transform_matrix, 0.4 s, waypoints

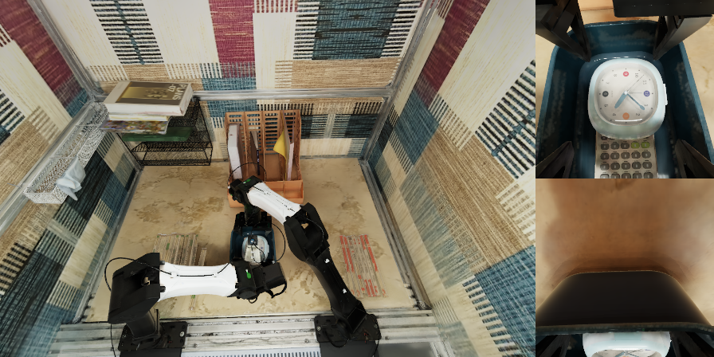R 318 -11 56, -18 1 -98, -2 -100 0, 91. L 199 -11 80, 67 0 -74, -4 -100 -3, 90. Camera -112 -59 915, 63 -1 -77, -3 -100 -1
right matrix: 0.984 -0.022 -0.178 0.318 -0.021 -1.000 0.008 -0.011 -0.178 -0.004 -0.984 0.056; gripper: 0.091
left matrix: 0.742 -0.037 0.669 0.199 -0.048 -0.999 -0.001 -0.011 0.669 -0.032 -0.743 0.080; gripper: 0.090

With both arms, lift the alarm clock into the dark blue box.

right matrix: 0.992 -0.020 -0.124 0.318 -0.018 -1.000 0.013 -0.013 -0.124 -0.011 -0.992 0.096; gripper: 0.092
left matrix: 0.750 -0.015 0.661 0.195 -0.016 -1.000 -0.005 0.036 0.661 -0.006 -0.751 0.115; gripper: 0.092
